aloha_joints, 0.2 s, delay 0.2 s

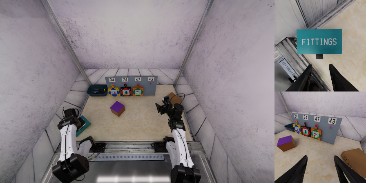R joints -9 41 31 -10 -34 -10, 286 -259 253, 87 41 -27, 42 -91 -1, 64. L joints 30 47 41 -64 -10 -22, 138 421 139, 23 33 -91, 80 -60 -2, 41. Camera -142 -67 893, 66 0 -75, 0 -100 0
[0.526, 0.812, 0.720, -1.110, -0.179, -0.376, 0.47, -0.161, 0.711, 0.538, -0.170, -0.591, -0.173, 0.74]

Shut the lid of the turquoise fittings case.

[0.523, 0.811, 0.721, -1.127, -0.181, -0.391, 0.48, -0.161, 0.711, 0.538, -0.170, -0.591, -0.173, 0.75]
